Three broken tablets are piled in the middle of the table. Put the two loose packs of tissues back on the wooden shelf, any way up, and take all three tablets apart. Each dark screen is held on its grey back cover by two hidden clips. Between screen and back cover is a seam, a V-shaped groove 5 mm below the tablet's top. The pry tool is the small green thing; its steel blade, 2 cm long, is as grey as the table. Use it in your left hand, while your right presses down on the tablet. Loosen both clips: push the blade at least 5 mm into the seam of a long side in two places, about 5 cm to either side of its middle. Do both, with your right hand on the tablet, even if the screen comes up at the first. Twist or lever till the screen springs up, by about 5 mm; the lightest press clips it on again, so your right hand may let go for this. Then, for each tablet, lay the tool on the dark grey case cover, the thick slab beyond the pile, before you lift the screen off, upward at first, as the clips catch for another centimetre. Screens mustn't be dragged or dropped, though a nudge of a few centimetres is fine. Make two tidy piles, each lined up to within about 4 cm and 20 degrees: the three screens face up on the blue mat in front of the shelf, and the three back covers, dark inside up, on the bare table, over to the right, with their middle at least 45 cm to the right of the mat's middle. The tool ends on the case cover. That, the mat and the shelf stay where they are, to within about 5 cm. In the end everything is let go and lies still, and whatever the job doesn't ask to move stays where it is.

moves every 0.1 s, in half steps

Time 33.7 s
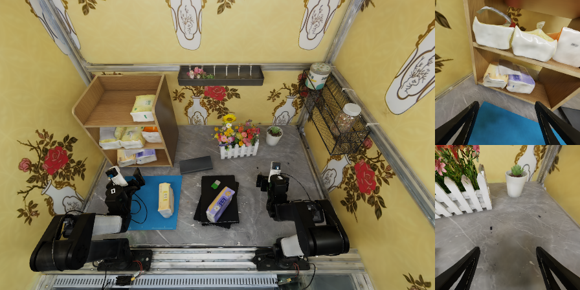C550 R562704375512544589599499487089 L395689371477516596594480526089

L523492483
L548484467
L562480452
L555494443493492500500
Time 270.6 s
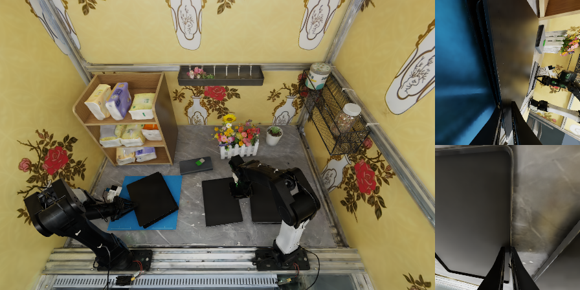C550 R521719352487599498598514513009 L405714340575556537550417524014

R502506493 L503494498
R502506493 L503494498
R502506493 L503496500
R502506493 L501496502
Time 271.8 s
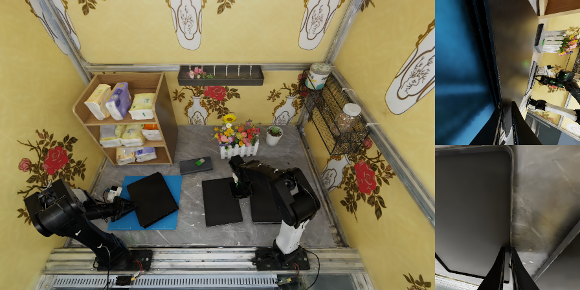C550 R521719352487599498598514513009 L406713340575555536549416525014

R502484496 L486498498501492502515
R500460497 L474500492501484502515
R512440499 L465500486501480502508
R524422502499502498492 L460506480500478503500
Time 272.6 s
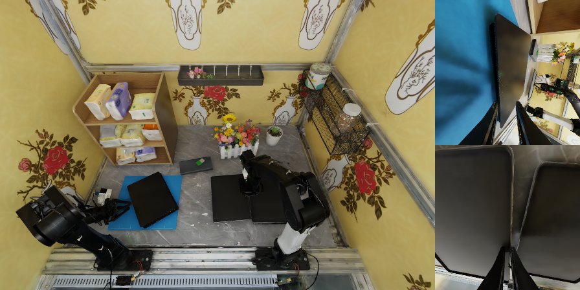C550 R533712352489599497599511505009 L400708339569554548546416529028

R580478494502496503492 L502448499493496498500
R572478494504496505492 L500448500493496498500
R575476497506496505492 L507438490492498496500
R576476499508496504492 L511432477491498494500
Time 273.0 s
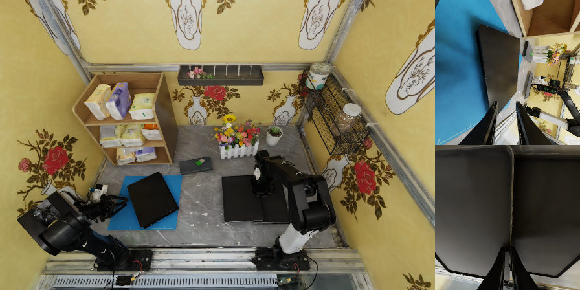C550 R546713351489599496599511502009 L400698339568554550546416528028

R570476498506496505492 L513432473489500495500
R575476497506496505492 L511456477490500497500
R578478498506496505492 L507482482490500497500
R571478495506494505492 L502500486490500497500
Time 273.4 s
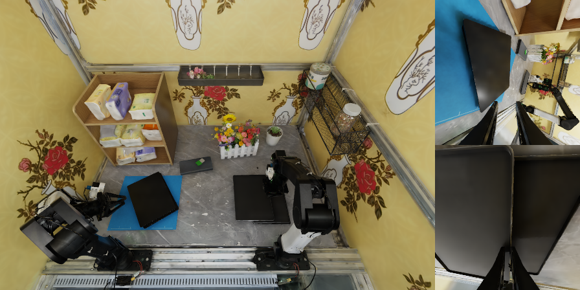C550 R560713351489599497599511498009 L401691337569553550544415529028

R570478494505494504492 L497506490493500500500
R565480494505494504492 L494508492494502502500
R559480496504494505492 L495508494494502502500
R549480499504494505492 L495510494
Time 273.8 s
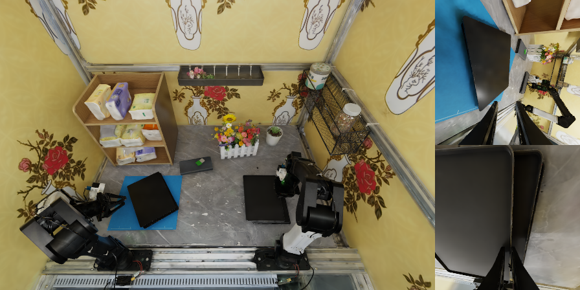C550 R570713350488599498599512497009 L402690337569553550544415530028

R534490502504492505492 L495510494
R524494505505492504492 L495508496
R519498509505494504492 L496506498
R517500510505496504492
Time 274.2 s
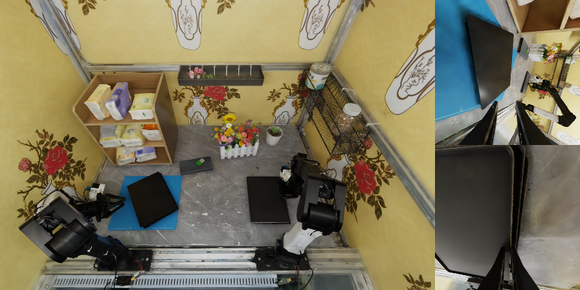C550 R575714349488599497599512498009 L401691336569555548545416532028

R516502508505496504492
R513498508505498504492
R508500507504498502492
R504504505
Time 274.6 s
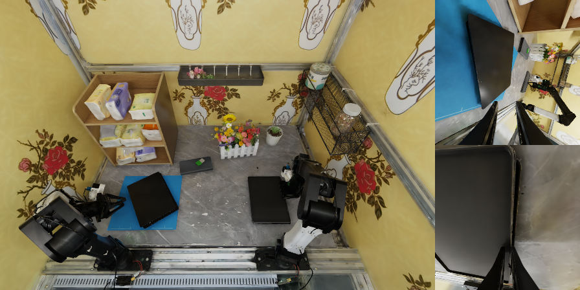C550 R576716350488599498599512498009 L401692336569555547545416532028

R501506502
R502504499
R502502496
R502500493
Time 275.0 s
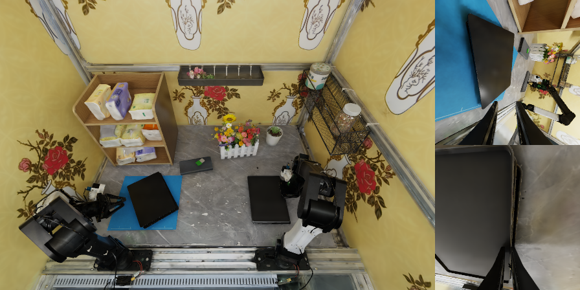C550 R576717351487599499599513499009 L401692336569555547545416532028

R502498493
R504498492498498501522
R504498492498498501522
R502498493498498501517
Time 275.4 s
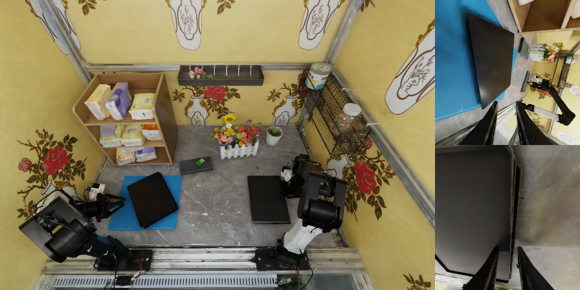C550 R576717351487599499599513499029 L401692336569555547545416532028

R501498494
R499498496
R499498496
hold
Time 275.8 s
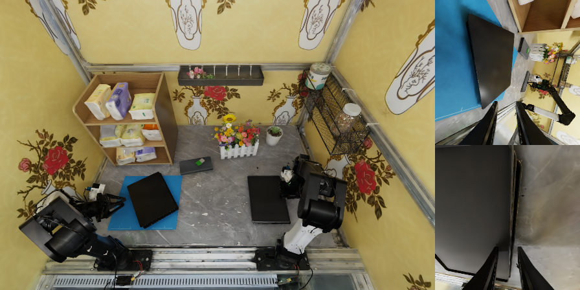C550 R576717350487599499599513500030 L401692336569555547545416532028

hold
hold
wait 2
R500474500
R500452500
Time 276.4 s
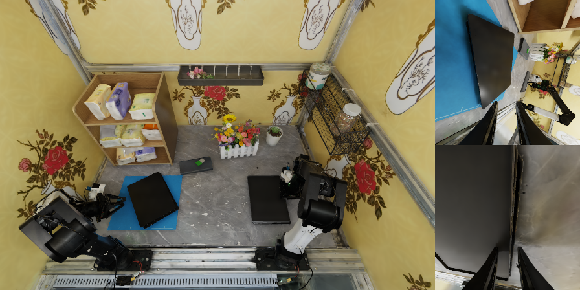C550 R576717349486599498599514500030 L401692336569555547545416532028

R504412499
R514378505506500498500
R517354500506500498500
R515348484
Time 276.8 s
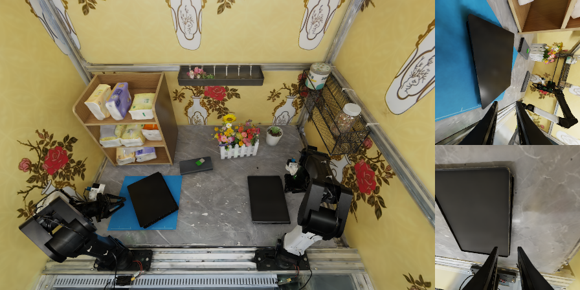C550 R578702350487599500599513499030 L401692336569555547545416532028

R505394476
R497442475
R492480479492498503500
R495488489
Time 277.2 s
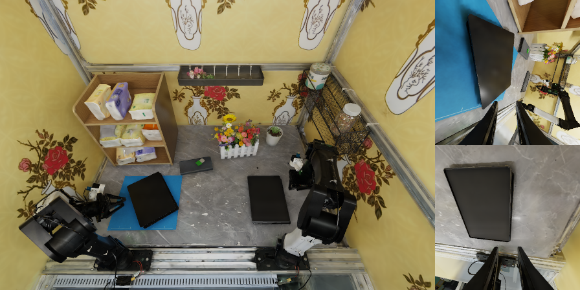C550 R579690348486599498599514499030 L401692336569555547545416532028

R499490498
R501490504
R502490506
R503490508
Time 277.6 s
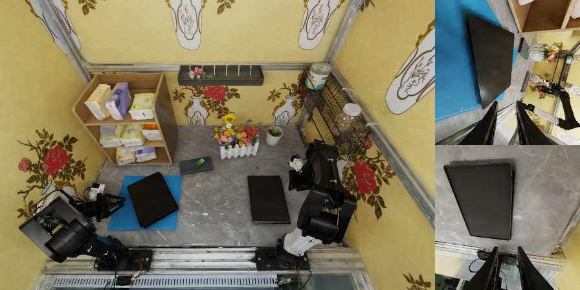C550 R579690347486599497599514499030 L401692336569555547545416532028

R502494506
R501496504
hold
hold
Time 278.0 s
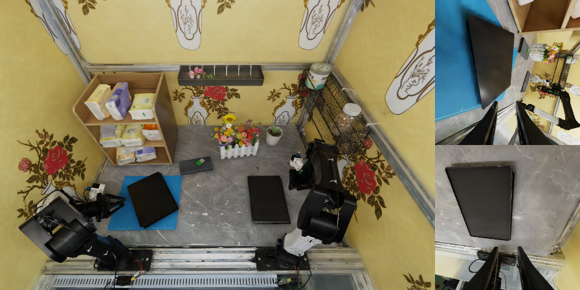C550 R579689347486599497599514499030 L401692336569555547545416532028

hold
hold
hold
hold
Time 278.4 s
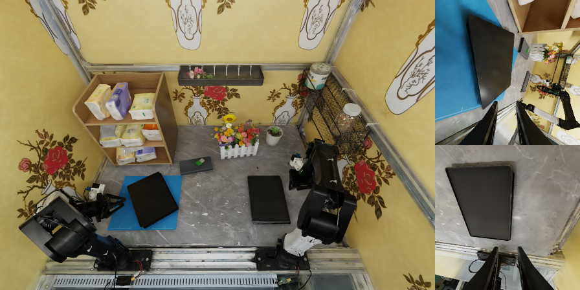C550 R579689348486599498599514499030 L401692336569555547545416532028

hold
hold
hold
hold
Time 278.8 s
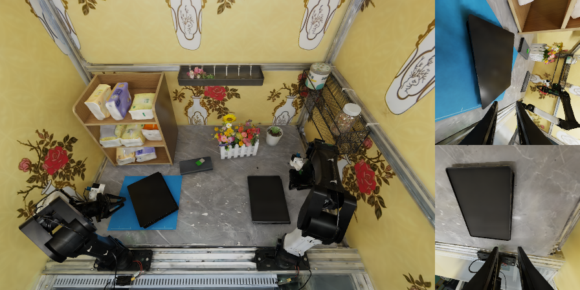C550 R579689348486599498599514499030 L401692336569555547545416532028

hold
hold
hold
hold
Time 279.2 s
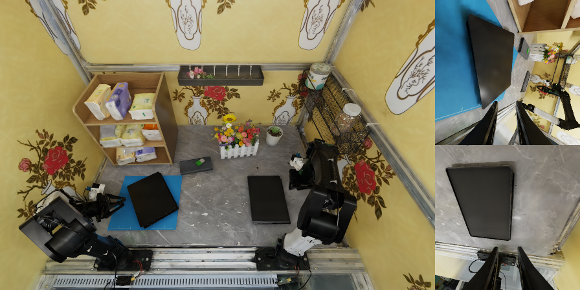C550 R579689348486599498599514499030 L401692336569555547545416532028

done
